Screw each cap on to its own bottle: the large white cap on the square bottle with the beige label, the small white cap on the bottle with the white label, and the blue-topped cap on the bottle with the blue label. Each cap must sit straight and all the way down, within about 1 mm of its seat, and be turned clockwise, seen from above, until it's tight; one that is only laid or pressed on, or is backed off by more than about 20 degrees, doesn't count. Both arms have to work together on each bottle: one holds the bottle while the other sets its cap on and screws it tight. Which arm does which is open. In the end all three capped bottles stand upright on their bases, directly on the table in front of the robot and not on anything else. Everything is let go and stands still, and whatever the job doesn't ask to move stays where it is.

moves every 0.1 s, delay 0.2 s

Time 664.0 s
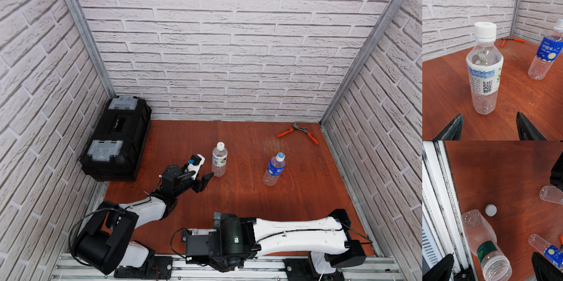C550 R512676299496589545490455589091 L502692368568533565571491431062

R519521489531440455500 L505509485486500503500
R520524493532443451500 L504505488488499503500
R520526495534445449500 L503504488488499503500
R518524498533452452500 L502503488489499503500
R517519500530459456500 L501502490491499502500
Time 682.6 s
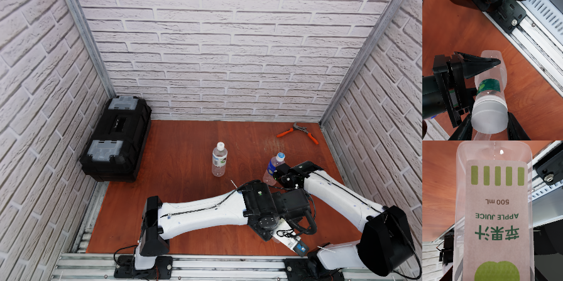C550 R558691309458576450565487425058 L551669308534593516432536436040

R502502500 L503508500
L502507500
L502505499
L501505499
L501505499
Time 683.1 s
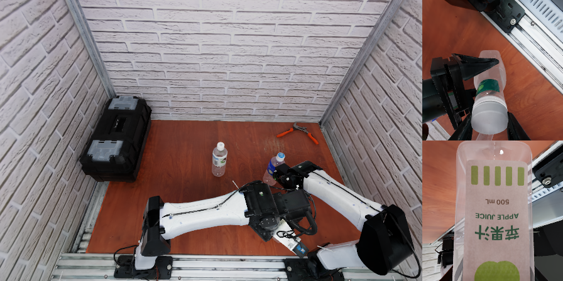C550 R558692309460577450566486426058 L551669308533593516430536438040

L501505500
L501505500
L501505500
L501505499
L501505499
L501505499
L501505499
L501505499502506502518
L501505500504512503518
L500503500503509502511
R502505505503500498490 L496492500502504499500
R503506507503500497490 L494480498500500497500
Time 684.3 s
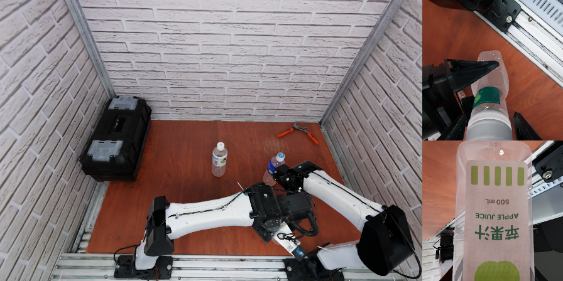C550 R557690307458574448567486427058 L553675309529594515422533447057

R503506507503500497490 L492475498500498496500
R503506507503500497490 L488465496499497496500
R502505506503500498490 L485455495499496496500
R494503509502506504490 L478445493499495496500
R487501512500512510490 L471444490499495497500
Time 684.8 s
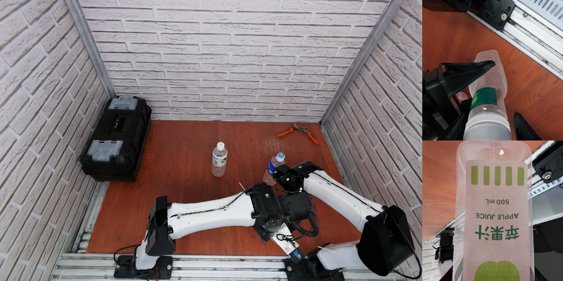C550 R558691308459575449567487427058 L552671309531594516420534450057

R474503518496520522490 L465458489498495500500
R464504521492527532490 L462470491498495501500
R465509519491523531490 L464479494498494501500
R469510517492518527490 L467477495499494499500
R477508514496511520490 L471475495499494496500
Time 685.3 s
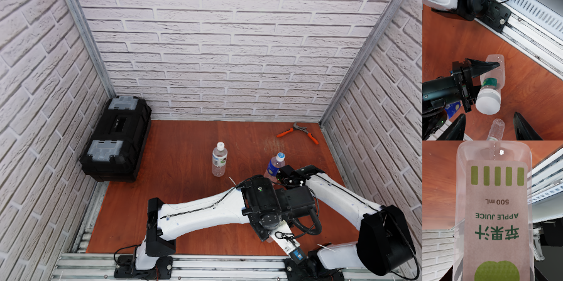C550 R552695313435563457551494414058 L547661306530594515419533451057

R485508509498506513490 L475475496499494495500
R490504506499503509490 L478477497499493495500
R494504503499502506490 L482477498499493495500
R496503501498502504490 L483478498499493495500
R498503499498501503490 L484478498499493495500
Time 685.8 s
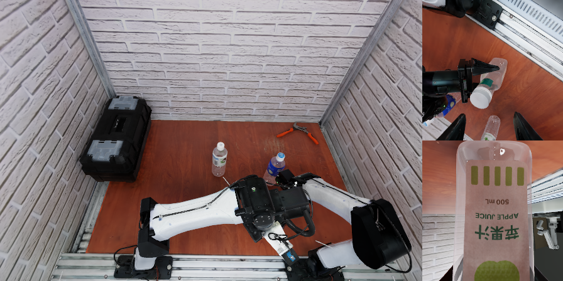C550 R547698317424552462545500411058 L544660305529595515419532452057

R498503499498501502490 L484478498499493495500
R499503498 L484478498499494495500
R499503498 L485480498499494495500
R499503498 L489484498500496496500
R500503498 L495493499500497498500
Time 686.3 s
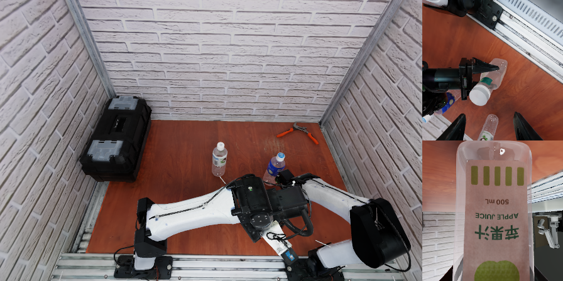C550 R546698317422551462544500410058 L541656305531594515421534449057

R501503499
R501503499 L502504501
R501503499 L503504501
R501503499 L503504501
R501503499 L503504501
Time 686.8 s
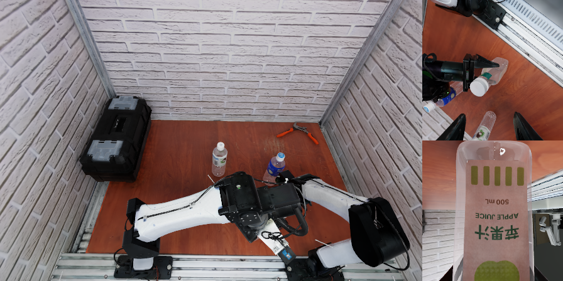C550 R546698317421549463543500410058 L539653304533593516424536446057

R501503499 L503504501
R501503499 L502504501
R501503499 L502504501
R501502499 L502502500
R501502499 L502501500
R501502499
R501502499
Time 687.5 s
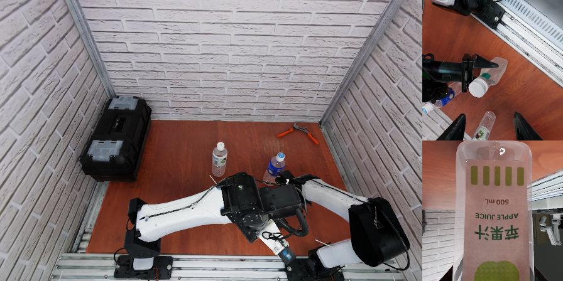C550 R546698317421549463543500410058 L539655304532594516423535446057

R501501499
R501501499
R501501499
hold
R501501499
R501501499
R501501499500500499534
R501501499500500499534
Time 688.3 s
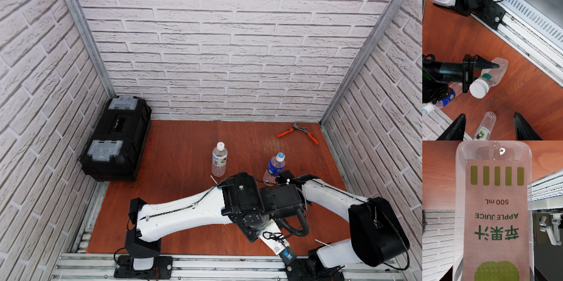C550 R546698317421549463543500410058 L540655304532593516423536447057

R500499500500500501523
R496491504502500504500
R495490504502500505500
R495490504502501505500
R499489506501501505500
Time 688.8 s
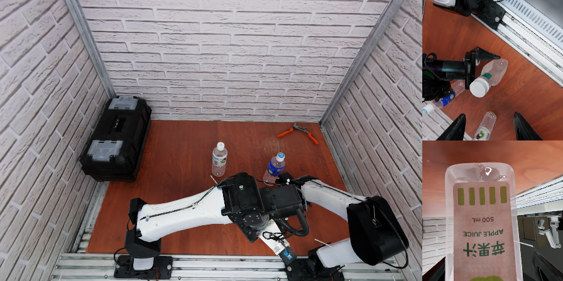C550 R548701316424553461543496410091 L540655304532593516423536447057

R503489507501500504500
R513488510501500503500
R522489511
R530489511
R534489508
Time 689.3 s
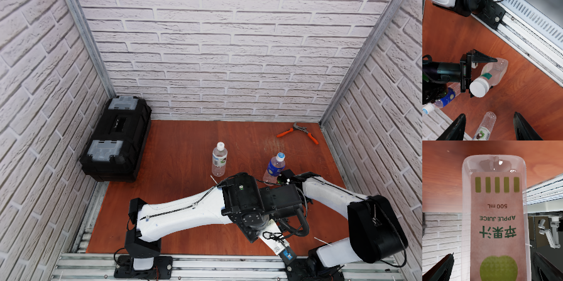C550 R550698320422551464542500409091 L540655304532593516423536447057

R532491504498496500500
R528492499498495500500
R521493495497495499500
R516494494497495499500
R510496493497496499500
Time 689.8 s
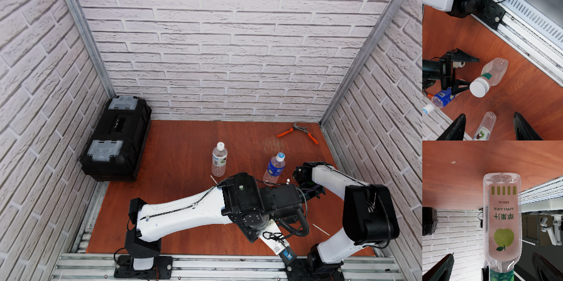C550 R561695327420550466540502408091 L540655304532593516423536447057

R507498493496497499500
R505499492496498499500
R504499494496499499500
R504499494496499499500
R504499495496499499500
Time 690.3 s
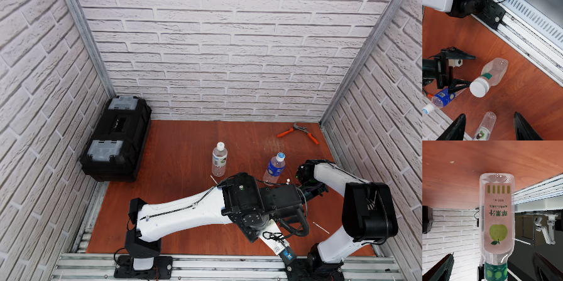C550 R562694326421550464543503410091 L540655304532593516423536447057

R503499495497499499500
R502499497
hold
hold
hold
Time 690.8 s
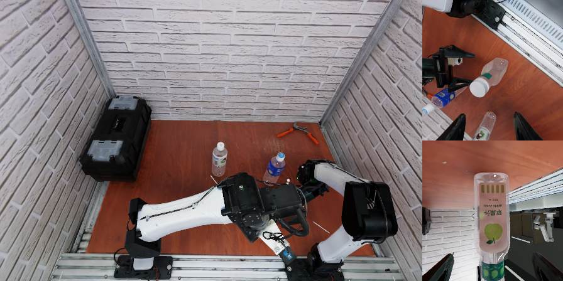C550 R563694324422549461544499410091 L540655304532593516423536447057

hold
hold
hold
hold
hold
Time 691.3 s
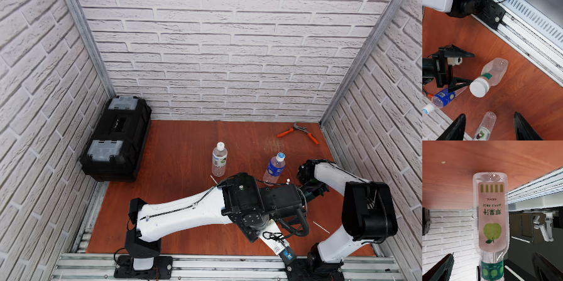C550 R563694324422549461544499410091 L540655304532593516423536447057

hold
hold
hold
hold
hold
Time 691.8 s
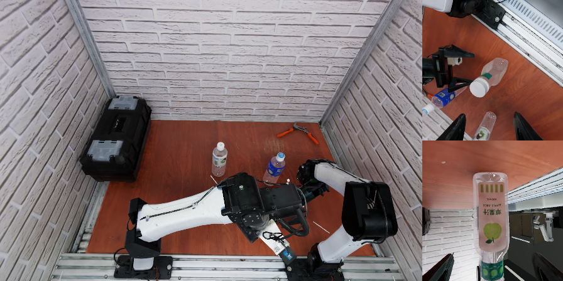C550 R563694324422549461544499410091 L540655304532593516423536447057

hold
hold
hold
hold
hold
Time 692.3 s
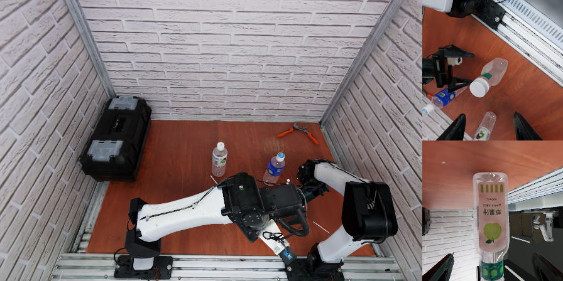C550 R563694324422549461544499410091 L540655304532593516423536447057

done
